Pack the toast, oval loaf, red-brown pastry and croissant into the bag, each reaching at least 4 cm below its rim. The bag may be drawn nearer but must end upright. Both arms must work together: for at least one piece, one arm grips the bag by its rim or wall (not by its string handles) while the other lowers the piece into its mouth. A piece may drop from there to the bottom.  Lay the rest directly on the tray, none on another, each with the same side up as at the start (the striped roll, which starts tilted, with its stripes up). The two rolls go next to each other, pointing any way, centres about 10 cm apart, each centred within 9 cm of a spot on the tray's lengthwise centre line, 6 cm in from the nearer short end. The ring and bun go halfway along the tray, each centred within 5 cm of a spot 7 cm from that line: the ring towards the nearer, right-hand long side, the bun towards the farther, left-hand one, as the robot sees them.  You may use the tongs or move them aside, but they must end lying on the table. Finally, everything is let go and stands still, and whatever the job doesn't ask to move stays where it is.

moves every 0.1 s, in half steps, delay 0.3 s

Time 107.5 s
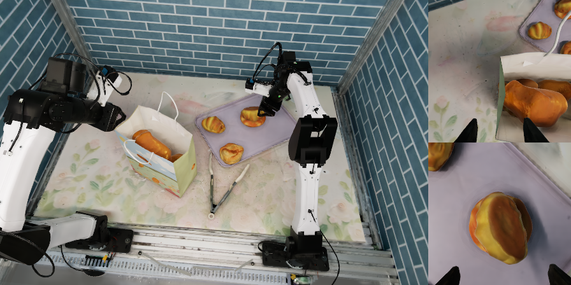C558 R549698413469593521535490593079 L436645362528579555589500455044

hold
hold
hold
R500494500
R500494500
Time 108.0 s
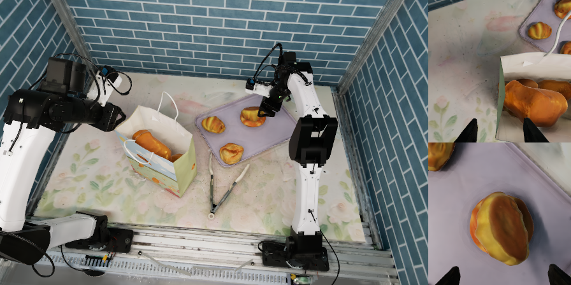C558 R549698413468592521535491593079 L436645362528579555589500455044

R500494500
R500494500
R500494500
R490510502500496500500
R481526507498494500500
R476542510498492500500
R477554514496494501500
R478550511496494501500
R478550509
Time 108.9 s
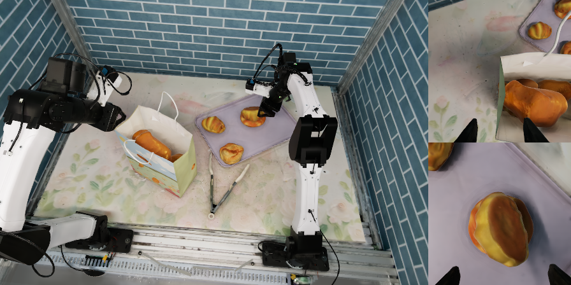C558 R549699414468592521534490594079 L436645362528579555589500455044

R480540511
R480538511
R482540504
R484544502
R484544502
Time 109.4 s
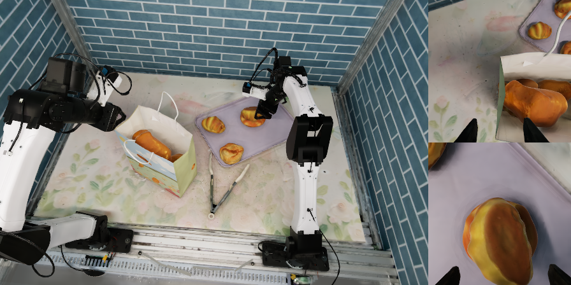C558 R546704416467592521532490594079 L436645362528579555589500455044

R484544502
R484546500
R484546500
R485540499
R487534499
